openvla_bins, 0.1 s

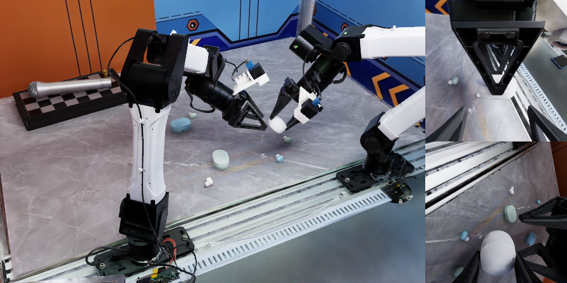R 168 -54 1137, -61 73 29, -79 -57 -23, 41. L 114 -52 1136, 85 49 19, 0 35 -94, 76. Camera 790, 0 -79 -61

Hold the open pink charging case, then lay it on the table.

128 128 128 128 128 128 100 132 128 128 131 127 127 209
